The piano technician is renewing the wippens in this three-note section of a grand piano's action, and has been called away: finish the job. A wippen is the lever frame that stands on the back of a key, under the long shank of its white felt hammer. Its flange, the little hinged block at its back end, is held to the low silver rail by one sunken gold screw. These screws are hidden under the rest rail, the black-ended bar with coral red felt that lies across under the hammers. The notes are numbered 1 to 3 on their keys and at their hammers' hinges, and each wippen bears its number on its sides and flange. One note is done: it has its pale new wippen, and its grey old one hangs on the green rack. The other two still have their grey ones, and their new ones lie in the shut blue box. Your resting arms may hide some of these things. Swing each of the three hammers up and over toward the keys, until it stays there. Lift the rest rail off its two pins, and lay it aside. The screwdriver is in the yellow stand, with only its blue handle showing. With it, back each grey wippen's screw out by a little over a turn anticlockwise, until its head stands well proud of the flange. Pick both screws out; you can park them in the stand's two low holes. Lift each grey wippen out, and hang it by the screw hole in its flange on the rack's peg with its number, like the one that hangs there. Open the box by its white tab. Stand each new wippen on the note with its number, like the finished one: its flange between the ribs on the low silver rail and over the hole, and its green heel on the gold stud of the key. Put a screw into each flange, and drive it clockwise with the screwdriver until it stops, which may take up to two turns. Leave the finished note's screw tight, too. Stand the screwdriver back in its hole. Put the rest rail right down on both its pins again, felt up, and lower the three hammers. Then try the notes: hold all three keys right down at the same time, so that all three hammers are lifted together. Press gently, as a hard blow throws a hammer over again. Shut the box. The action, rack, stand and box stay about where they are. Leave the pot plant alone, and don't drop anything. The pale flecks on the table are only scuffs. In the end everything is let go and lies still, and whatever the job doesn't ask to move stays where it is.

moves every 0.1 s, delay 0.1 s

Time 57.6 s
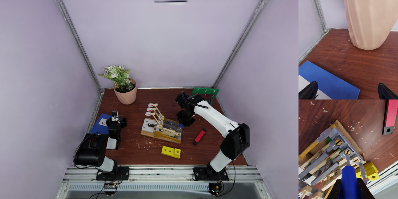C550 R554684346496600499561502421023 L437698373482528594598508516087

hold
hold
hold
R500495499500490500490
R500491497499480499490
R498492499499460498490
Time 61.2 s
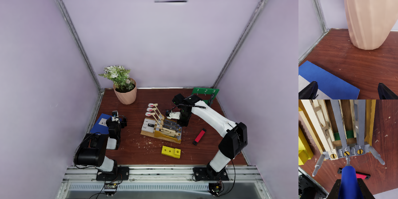C550 R554684348504600503539496592023 L437698373482528594598508516087

hold
R499501499499499499490
R497503498499498499490
R497504498498497499490
R497506499498497498490
R497507499497497498490
R497508499497498498490
R497510500496498497490
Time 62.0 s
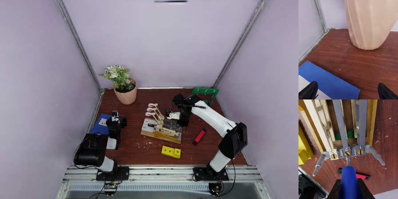C550 R554684348504600503537496593023 L437698373482528594598508516087

R497512500496499497490
R497511500496499497490
R497509500497499498490
R497508500497499498490
R497508500497499498490
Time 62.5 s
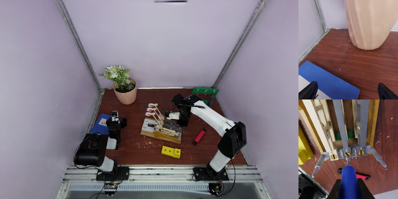C550 R554685348505600502537497593023 L437698373482528594598508516087

R497508500497499498490
R498506500498499498490
R498503500
hold
R499500501501479500490
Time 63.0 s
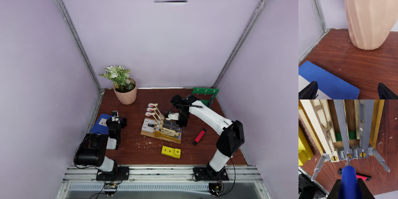C550 R553687348506600500536498593023 L437698373482528594598508516087

R498501501502458501490
R498501499502440502490
R499501497502431502490
R501501496501427501490
R503501495500425500490
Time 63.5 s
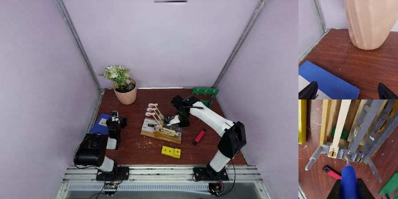C550 R553687348505600504484497599023 L437698373482528594598508516087

R504501495499445500490
R504501495499466500490
R505491492502487502490
R506481490505500504490
R506482490504503504490
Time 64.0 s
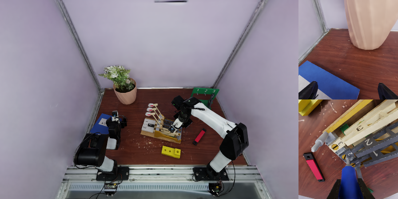C550 R552686348502600507436496577023 L437698373482528594598508516087

R505484493504503504490
R505492493500525502490
R506497493497548500490
R505497494496566501490
R503496497496575501490
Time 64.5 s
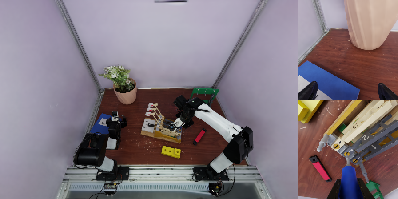C550 R553683346500600509455493589023 L437698373482528594598508516087

R502497500497580501490
R502497500497583500490
R502497501497584500490
R502496502498584501490
R503497502499585501490
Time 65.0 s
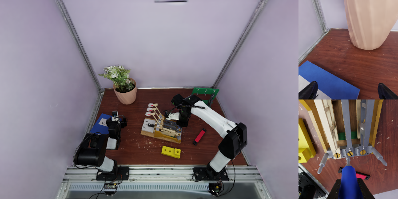C550 R552683346504600502543497590023 L437698373482528594598508516087

R504498502499585502490
R504499502499586502490
R505500503499586502490
R505500504500586502490
R505500504499585502490
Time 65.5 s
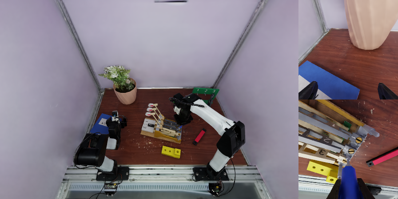C550 R552683346502600497599499515023 L437698373482528594598508516087

R506501504499585501490
R508502503499585500490
R507502502500563499490
R506501502501541499490
R505499502502523500490
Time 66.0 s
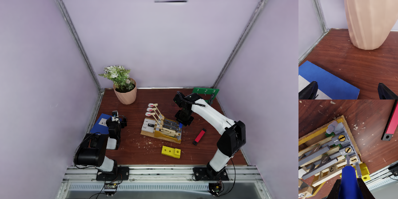C550 R553684346498600495575498434023 L437698373482528594598508516087

R505498502502513500490
R506498502502508500490
R506497502502506500490
R506497501502504500490
R504496501
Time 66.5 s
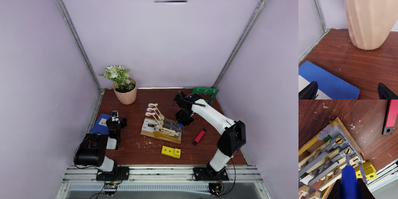C550 R553685347497600495564498424023 L437698373482528594598508516087

R502496500
R501498501
hold
hold
hold
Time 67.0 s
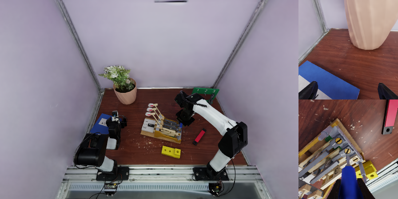C550 R554683347497600497563500423023 L437698373482528594598508516087

R501497499500488498490
R501494498499477498490
R500494499500458498490
R498495501500443498490
R497499502500432497490
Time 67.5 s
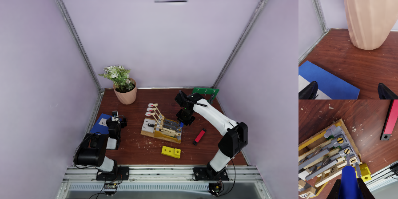C550 R555682347498600497578500437023 L437698373482528594598508516087

R496501501500426497490
R495502500499423496490
R495503501499422496490
R494503501499421496490
R494502501499421497490
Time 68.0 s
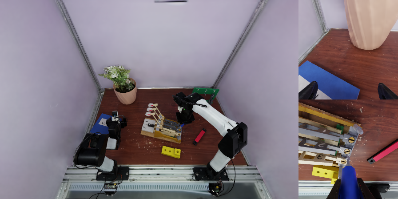C550 R555681347503600500599497516023 L437698373482528594598508516087

R493502501499421497490
R493502500499421498490
R494503500499441499490
R496504500499462500490
R497504500499480500490
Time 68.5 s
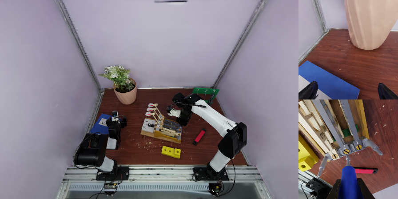C550 R554682348505600502555495583023 L437698373482528594598508516087

R497503500500489501490
R497503500500493501490
R497504500499495502490
R497503499499496502490
R497502499499497502490
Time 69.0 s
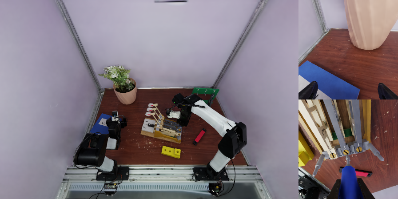C550 R554683348506600503545495589023 L437698373482528594598508516087

R497502498499497501490
R497501498499498502490
R497501498499498502490
R496500498499498502490
R496500498499498502490
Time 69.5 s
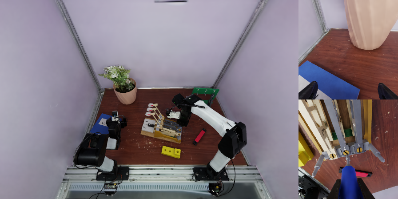C550 R555684348506600503544495590023 L437698373482528594598508516087

R497499499
R497499499
R497499499
R498499499
hold
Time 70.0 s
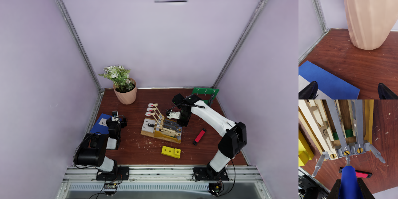C550 R554684348505600502543496590023 L437698373482528594598508516087

hold
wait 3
R499501500500498499490
R497502500500497499490
R497503501499495499490
R497504501499495499490
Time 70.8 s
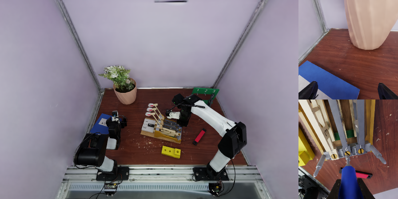C550 R554684348505600502542496591023 L437698373482528594598508516087

R496506501499496498490
R496507502498497498490
R496509502498498498490
R497510503497498498490
R497510503497499498490
